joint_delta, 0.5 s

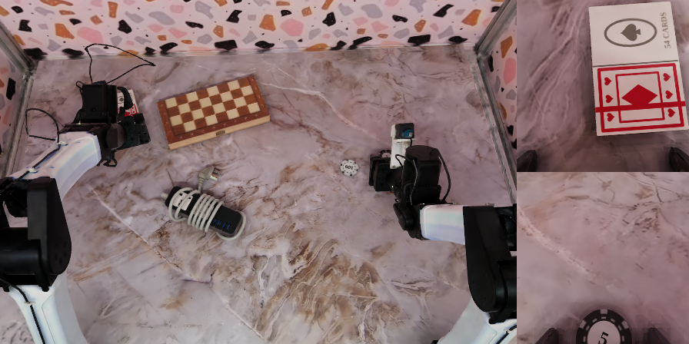R joints 2 111 42 32 0 0, 448 -297 13, 80 1 -60, 2 -100 0, 66. L joints -2 127 87 -19 -9 -13, 531 317 16, 53 14 -84, 25 -97 -1, 93. Camera 26 -2 877, 42 0 -91, -3 -100 -1

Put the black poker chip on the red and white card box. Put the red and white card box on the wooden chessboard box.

R500501498499500500499 L474523595452470450500
